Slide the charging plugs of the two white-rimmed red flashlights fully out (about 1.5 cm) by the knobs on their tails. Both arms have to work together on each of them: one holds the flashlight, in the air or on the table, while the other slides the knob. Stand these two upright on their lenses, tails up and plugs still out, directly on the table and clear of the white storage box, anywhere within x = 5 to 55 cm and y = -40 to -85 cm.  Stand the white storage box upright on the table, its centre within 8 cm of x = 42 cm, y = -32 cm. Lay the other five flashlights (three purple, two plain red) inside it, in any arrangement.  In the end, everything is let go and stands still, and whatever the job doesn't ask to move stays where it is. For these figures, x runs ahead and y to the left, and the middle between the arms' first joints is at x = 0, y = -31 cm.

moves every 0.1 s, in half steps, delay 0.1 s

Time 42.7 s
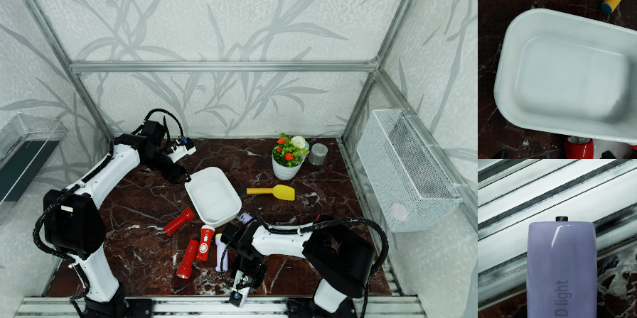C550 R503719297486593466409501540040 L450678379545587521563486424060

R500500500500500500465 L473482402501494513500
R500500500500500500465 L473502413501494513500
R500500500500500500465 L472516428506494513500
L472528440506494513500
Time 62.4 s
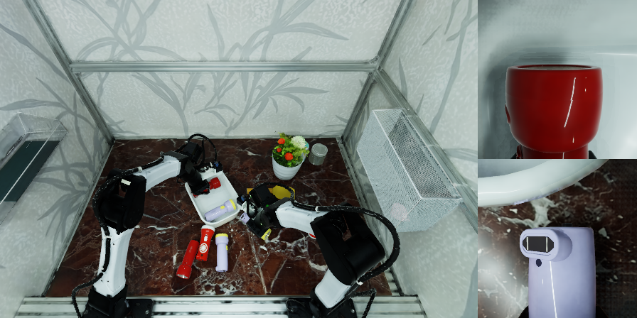C550 R512718351474593525568499574036 L464717391531594516547499412037

R501438497 L501506497497498499507
R501408497 L500506496
R496404505 L500506496
R490380506504494502490 L500480496
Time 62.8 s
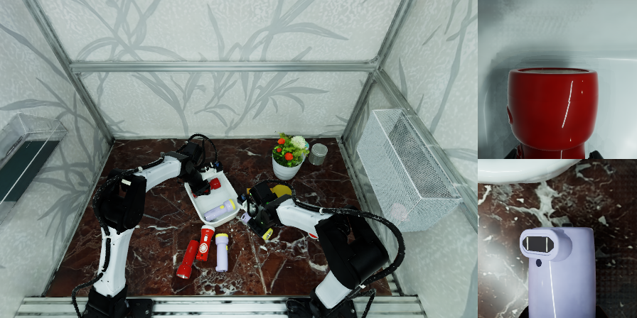C550 R513713350475594523568500574036 L464717391532593516547499412045

R492368498502488499490 L498456497
R488356491500474496490 L498414497
R487352487500462496490 L501376502
R489372478496454493490 L499348487502496499500
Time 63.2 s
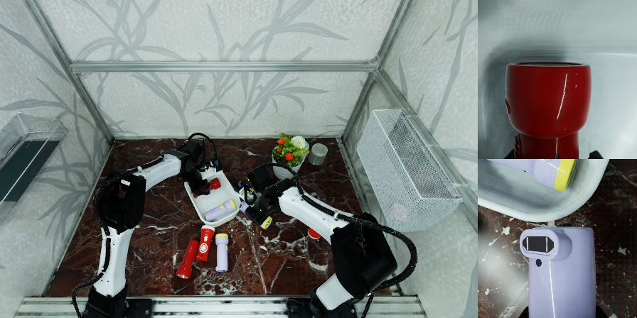C550 R510695352474594523563498578036 L464714390531594514548497412045

R492390472493450493490 L491334466500492500500
R494422471490450492490 L483360433498486504500
R494446475489454490490 L475390417496480505500
R495458477489458493490 L472426405493478507500
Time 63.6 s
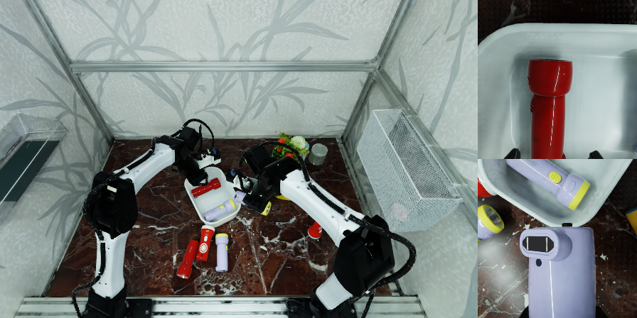C550 R507678352472594518545496589036 L463696387530594515552497415045

R492462484492458495490 L472458400492474510515
R491460489495460499490 L472472405494472509515
R490462492496460500490 L471476407498470508509
R493470493496470500490 L480470444503478505500
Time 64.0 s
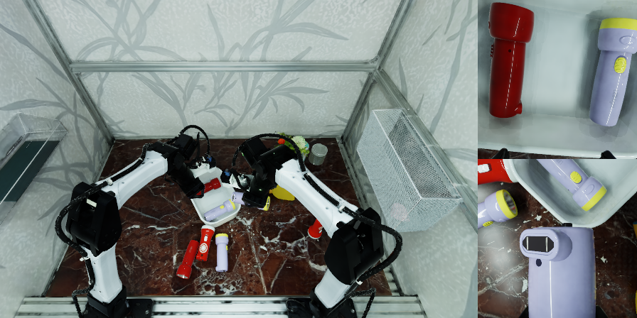C550 R506675352474596510527498596036 L460692371524596511561494421059

R494476494495470503490 L483468449509478504500
R495480496495470503490 L483474445509476504500
R492480502496466505490 L475482421506472506500
R491484508496464505490 L480478418509470504500
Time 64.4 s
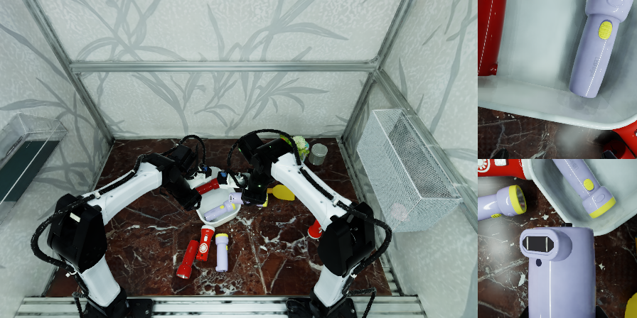C550 R504673352474596504513500599036 L457693359519598511569495428060

R492490510497464507490 L480480425513468502500
R495494510497464507490 L481486427513466502500
R495500510495462508490 L482492429513466502500
R492504514496462509490 L483496431514464501500
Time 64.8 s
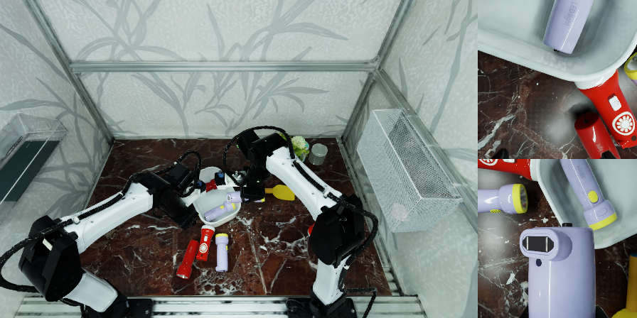C550 R502675355473596498496501600036 L455693344515598514578497437060

R493510516496462509490 L483500431514462501500
R494518518497462511490 L486504431516460500500
R494524520496462512490 L488508435518458498500
R492524521497464514490 L490510441518458496500
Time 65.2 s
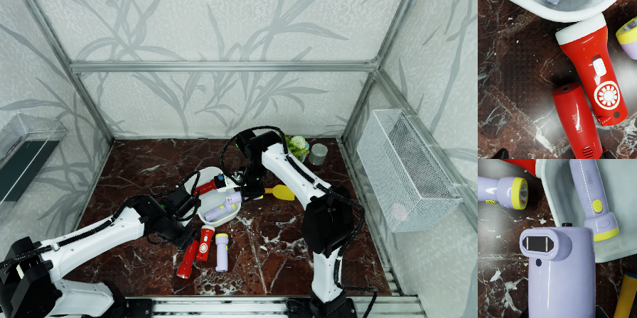C550 R501680358473596491478503598036 L453696329511598518586500448060

R492512517498474513490 L489502467517466497500
R492510517500476512490 L495500480517466494500
R492508517501478513490 L501502486517470494500
R493512519501480513490 L498504482517472494500
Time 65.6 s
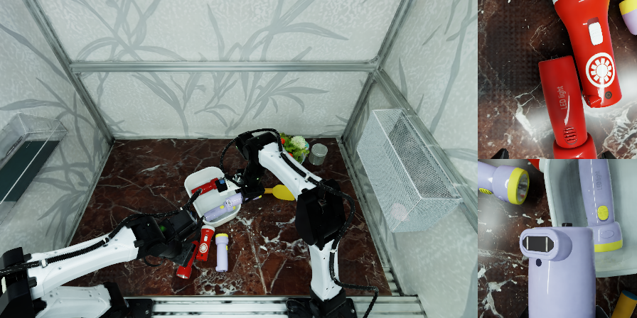C550 R500686360472595486465503594036 L453700320508597523592502460060

R494512518498484513490 L500502484517476494500
R497506514499486510490 L497494495516478495500
R496502512499488510490 L497492499516482495500
R496498509499490510490 L498492504513484494500
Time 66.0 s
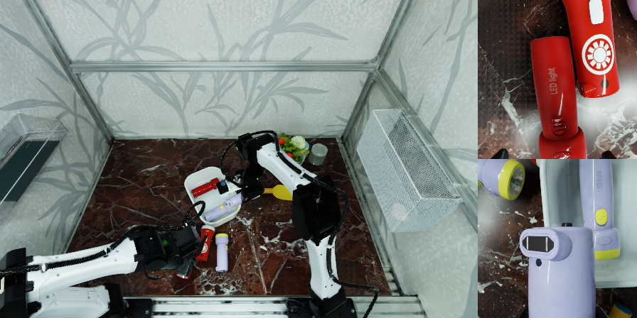C550 R500691362471594484458503591036 L454703315507596527595502468060

R496496512499492510490 L497494502513486494500
R497498511499492510490 L498494501514488496500
R497500511496494509490 L500494500514488496500
R498498508496494509490 L499492503512490497500
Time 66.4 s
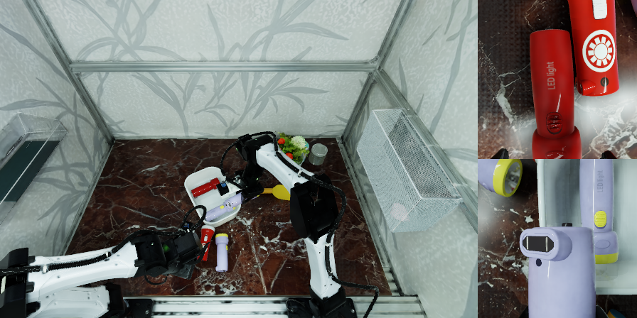C550 R499693363471594483454502589036 L454704314507595529596501473060

R499492505498496508490 L495490508512492497500
R498486504498498508490 L493490511511494498500
R499482503497500507490 L492490510510496501500
R500482500497500507490 L493486511510498501500
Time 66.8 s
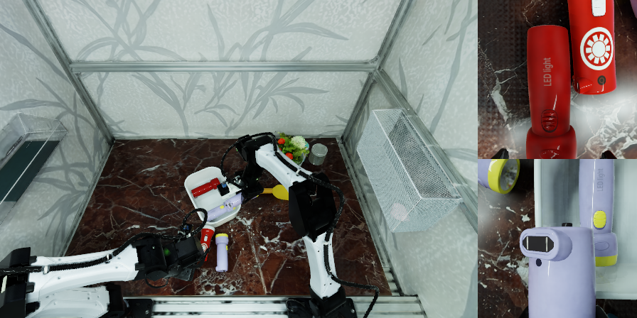C550 R499695364470594482452501588036 L455705313508595531597500476060

R500482500497500507490 L493486511510498501500
R501486497496500505490 L494488509509498499500
R502490496 L494490506
R501496495 L495496503
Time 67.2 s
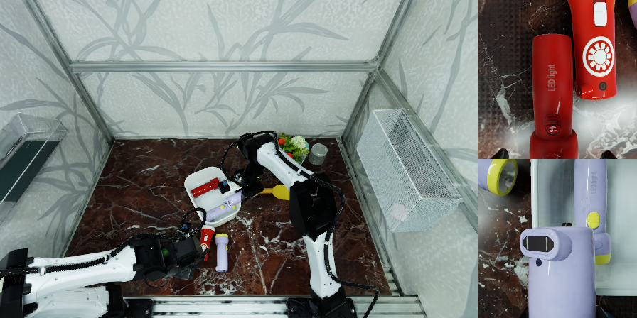C550 R499693365468593483452500588036 L454703314508594534597500477060

R501500495 L495502499
R502502496 L496504498
L498504497
L499502498
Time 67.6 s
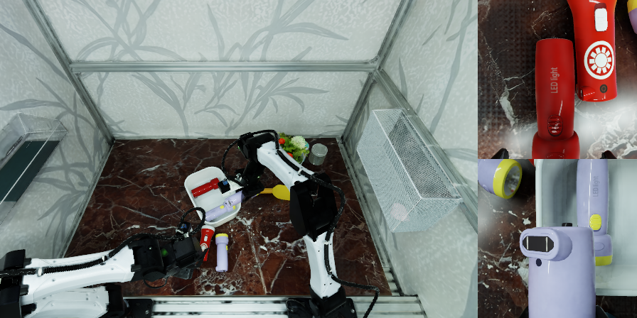C550 R499692365468593481452501587036 L454703314508593536597501477060

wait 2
L502522503
L505540509
L507560515
L515566524501502497500
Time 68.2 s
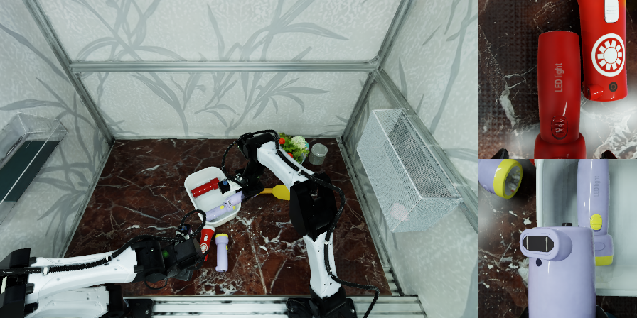C550 R499692365468593481452501587036 L453707314505594534597503477060

L520556530501504495500
L527544528504504491500
L528528523503506489500
L525518518503504489500
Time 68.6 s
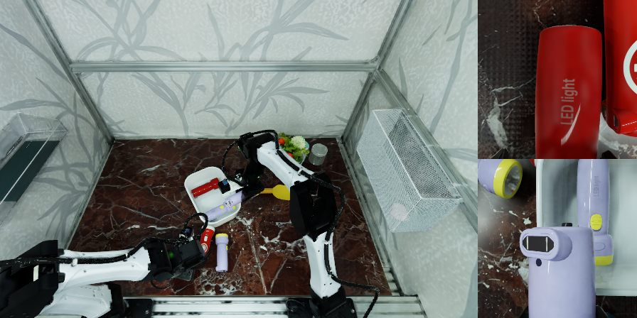C550 R499692365468593481452501588036 L452717316503594534597505478060

R477500497503500501490 L523508514501504490494
R456498494505500501490 L517504508500504493494
R431498502509500504490 L513504506499504494491
R409498509513500506490 L509504504498502497494
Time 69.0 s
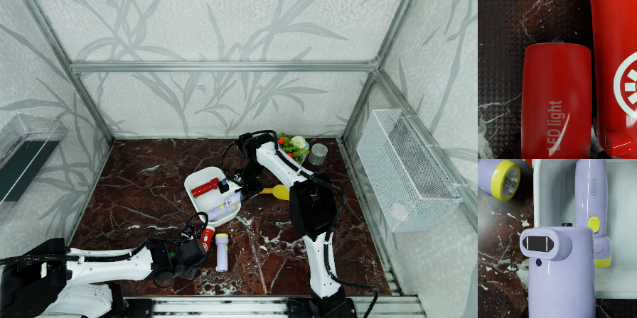C550 R497692364467593482452500587036 L454718318506593536597503477053

R416496516515502505490 L508504502
R421496532516504507490 L507504500496502498493
R423496547516506507490 L507502500498502497494
R427498554516506507490 L507500500
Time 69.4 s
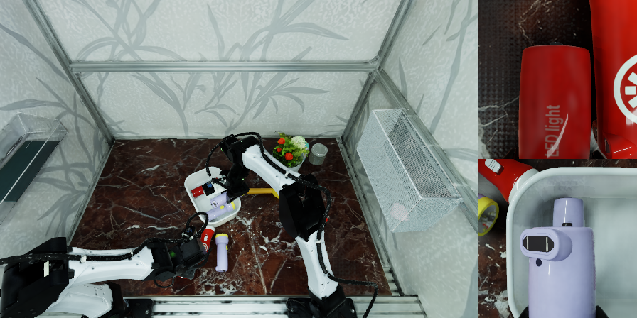C550 R485693366465593485450495587036 L454719318506593535597502477045

R429510557515504505490 L506500499499502498460
R435518559512504504490 L504500500499500498460
R443518556512502504490 L502500499499500498461
R461540543508502502490 L502500499499500498461
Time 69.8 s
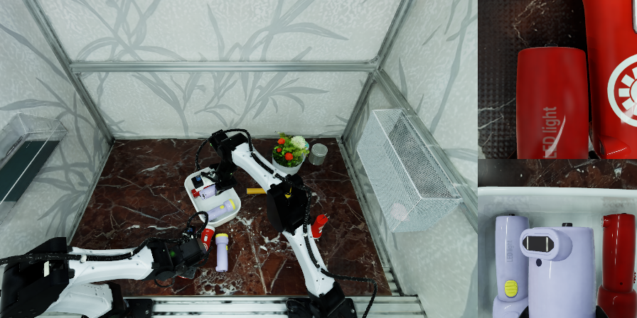C550 R475695374461592491451488587036 L455719319507593535597501476040

R474556527507502500490 L502500499499500498461
R479558522507502500490
R484564517507502500490 L500482500
R489568513508502502490 L500464500
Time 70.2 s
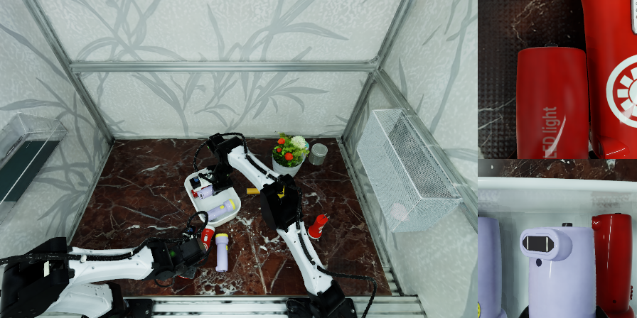C550 R472703379461592491452488587036 L455719319508593535597501476040

R494562509507502500490 L500434500
R493544511508502502490 L502408503
R486514520513502506490 L501410506
R487510517512502504490 L486418516498508508490
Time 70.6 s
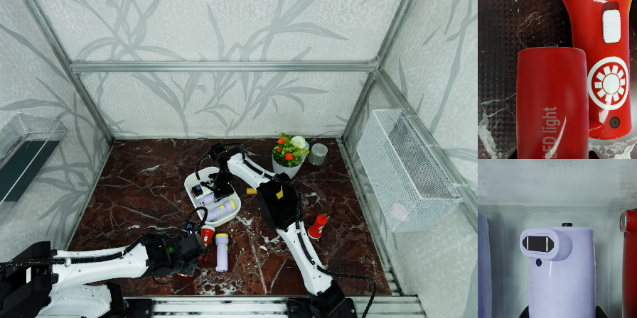C550 R472715378462592490452490587036 L456712318509594534597499476040

R490508511509502504490 L468426524492516517490
R492502510508502502490 L468436524492516517490
R494500509507502500490 L463454532489530516490
R494500506507502500490 L456476539484540517490
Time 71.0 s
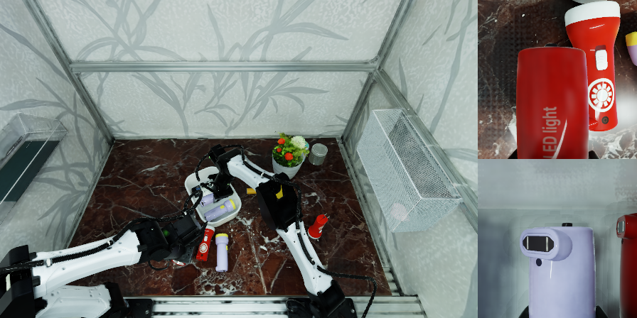C550 R471717379461591491452487587036 L455700323508594532597500474040

R494500506507502500490 L442486552481548514490
R494500506507502500490 L446488557480556510490
R494500506507502500514 L449484555485562502490
R495500508507500500509 L452482553489566497490
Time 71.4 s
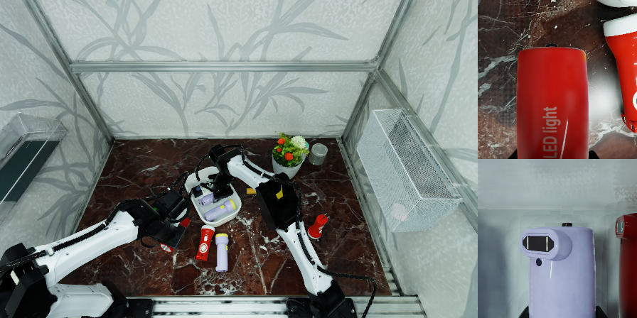C550 R471717379460591492452487587036 L444698333506598520591503458040

R497498507506500499508 L470482535494556494490
R495490508507502500500 L470480535498554492490
R497490507 L464480536500554488490
R498490504 L467480534503546489490
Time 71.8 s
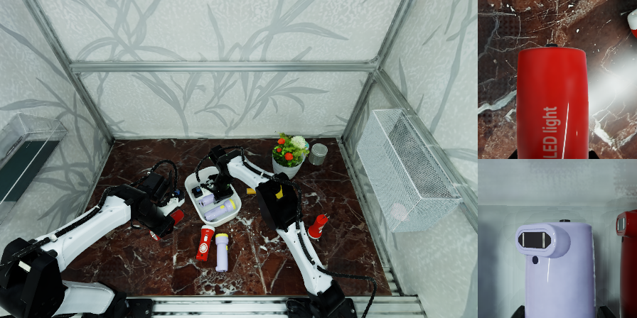C550 R471718380461592493452486587045 L436697341512598513579498439040

R498470504 L457478538506546487490
R498448501 L456476536509548485490
R498442501 L462476533509544485490
R496414500 L464476529512540485490
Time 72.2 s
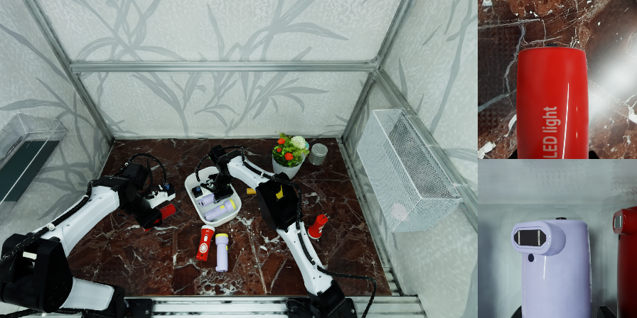C550 R471717380461592495453485587045 L426696347519597512568495427040

R494392494501500502500 L471476522513540487490
R495386491 L475476520512536485490
R492390472500500496500 L476478519512528488490
R492404449495502489500 L485480514512524488490
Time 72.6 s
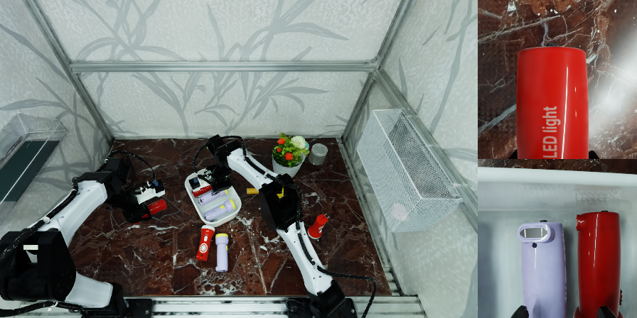C550 R470705383459591498454481587045 L418695352526596514557497418040

R493412434492504484500 L490480511510522489490
R493420420495506480500 L498482508508516490490
R497436411497508476500 L506482506505512492490
R504456404497512472500 L511484503503508493490
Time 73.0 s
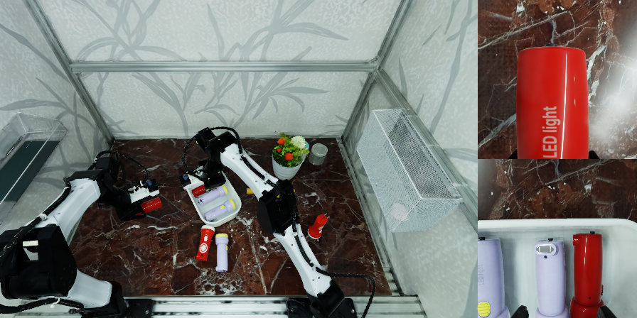C550 R466691375464593500453483586045 L415694353529594516550499413040

R509460403499514472515 L511484503503506493490
R514462407506516475515 L511486503503504493490
R517466410509516476509 L511486503502502492490
R522474414514516480500 L509488504501502495490
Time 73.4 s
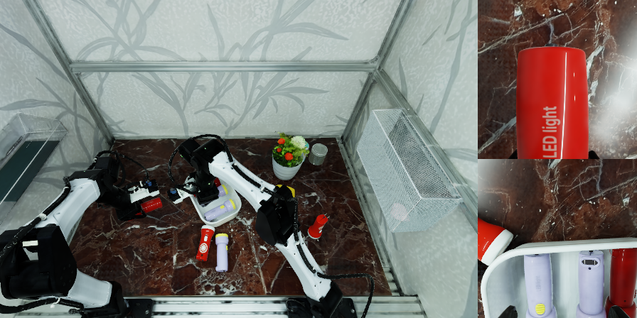C550 R465687359478598500454489588059 L415693353530594516548500412040

R522482421517518482500 L505490501
R526492423518518484500 L503496501
R513488457511558495500
R504488488501598506500
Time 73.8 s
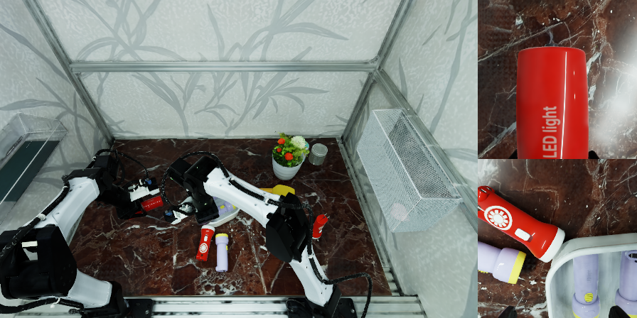C550 R469686343490599507458490590059 L416692354532593516547499412040

R501488509495630515500
R505492511490646518500
R505492509486652520500
R506492506484654519500
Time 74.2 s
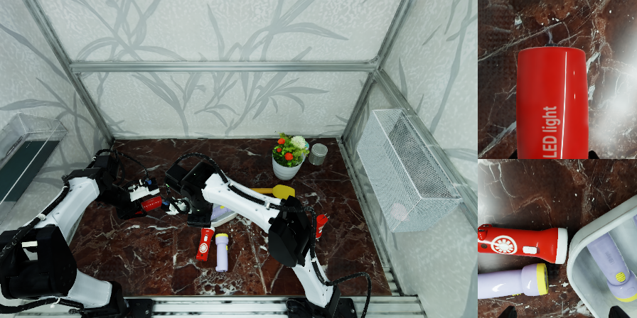C550 R468686342491599511513490599059 L416692353532593516547499412040

R505490504485656521500
R505490504485658521500
R505490504485658521500
R505490504485658521500
